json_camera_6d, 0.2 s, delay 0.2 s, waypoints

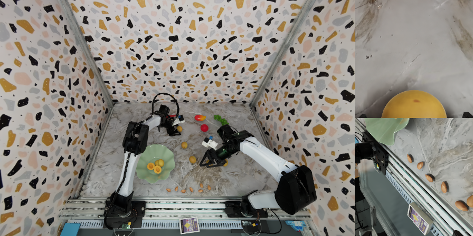R 140 233 740, -72 61 32, 61 35 71, 65. L 5 82 1056, 68 38 63, 20 73 -65, 78. Camera 876, 1 -65 -76
{"right": {"position": [0.140, 0.233, 0.740], "rotation": [-0.329, -0.708, 0.625, 0.608, 0.348, 0.714], "gripper": 0.065}, "left": {"position": [0.005, 0.082, 1.056], "rotation": [0.709, -0.564, -0.423, 0.197, 0.734, -0.650], "gripper": 0.078}}

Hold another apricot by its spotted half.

{"right": {"position": [0.140, 0.234, 0.740], "rotation": [-0.331, -0.703, 0.629, 0.609, 0.350, 0.712], "gripper": 0.065}, "left": {"position": [0.004, 0.080, 1.057], "rotation": [0.710, -0.564, -0.421, 0.205, 0.738, -0.643], "gripper": 0.078}}
